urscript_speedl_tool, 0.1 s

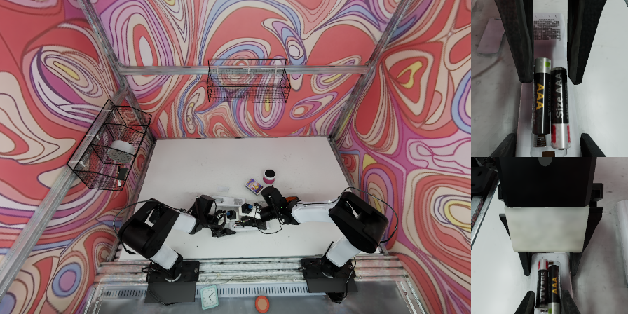R 30 827 317, -83 55 -8, -7 5 100, 19. L -19 875 314, 81 59 4, 7 -2 -100, 50. Camera 891, -1 77 64, 100 1 0

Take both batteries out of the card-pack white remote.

speedl(in_tool([-0.005, -0.003, 0.001, 0.00, 0.00, 0.00]), a=5) # right
rq_move(207) # right
speedl(in_tool([0.000, 0.000, 0.000, 0.00, 0.00, 0.00]), a=5) # left
rq_move(227) # left
